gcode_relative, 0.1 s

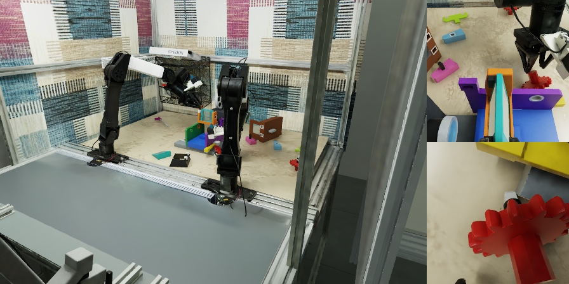R 244 -186 41, 1 26 -96, 94 33 9, 43. L 339 18 200, -3 -88 -47, -100 3 0, 14. Camera -864 -705 576, 82 44 -37, 47 -88 0

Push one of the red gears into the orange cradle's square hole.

T1 G91 G1 X0.0 Y0.0 Z0.0 A0.0 B0.0 C0.0 S43.9
T2 G91 G1 X0.0 Y0.0 Z0.0 A0.0 B0.0 C0.0 S0.0
